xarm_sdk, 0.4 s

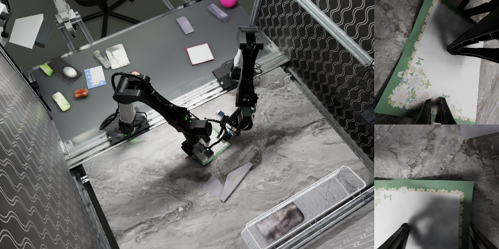R 262 -67 13, 37 17 -91, 21 -97 -9, 74. L 244 52 12, 4 -65 -76, -82 -45 34, 12. Camera 729 -393 1390, -40 22 -89, 49 87 0
right.set_servo_cartesian([261.9, -66.5, 12.7, -174.4, -23.3, 10.0])
right.set_gripper_position(677)
left.set_servo_cartesian([243.7, 52.1, 12.4, 155.5, -33.8, -46.8])
left.set_gripper_position(110)

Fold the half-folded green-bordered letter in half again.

right.set_servo_cartesian([262.1, -55.8, 22.2, -173.3, -22.2, 9.7])
right.set_gripper_position(678)
left.set_servo_cartesian([240.7, 59.6, 0.6, 157.0, -31.0, -46.6])
left.set_gripper_position(106)
